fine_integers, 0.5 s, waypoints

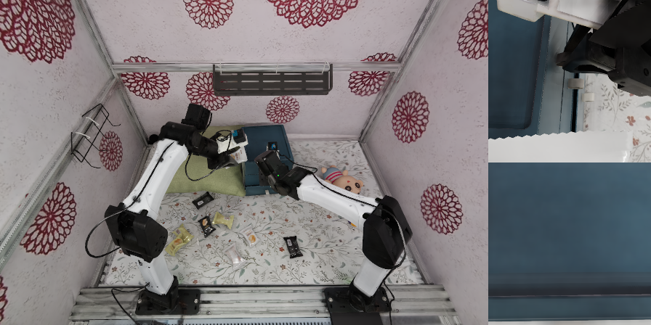R 400 -43 196, 76 4 -65, 6 -100 1, 15. L 370 91 309, 25 -67 -70, -97 -15 -21, 43. Camera -128 58 885, 64 0 -77, -1 -100 -1
40011,-4259,19646,-28435,-953,-12999,1471,37048,9142,30928,19123,-17876,9848,4311

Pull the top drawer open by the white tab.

39212,-4344,19745,-28403,-976,-12967,1344,37067,9124,30962,19122,-17897,9772,4080
